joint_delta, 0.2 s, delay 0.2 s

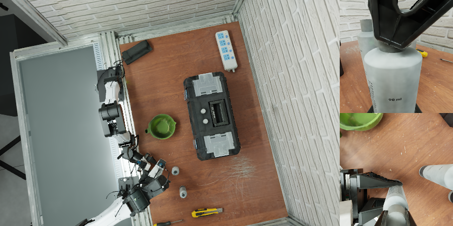R joints 26 55 54 -66 -10 -25, 174 -185 163, 24 33 -91, 80 -60 0, 20. L joints -84 135 56 78 -49 1, 176 -178 72, 82 -58 -2, -58 -82 -2, 34. Camera 260 -65 1332, 1 13 -99, 99 -12 -1

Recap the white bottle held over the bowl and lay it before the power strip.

R504503499498504503515 L501501501510503500466
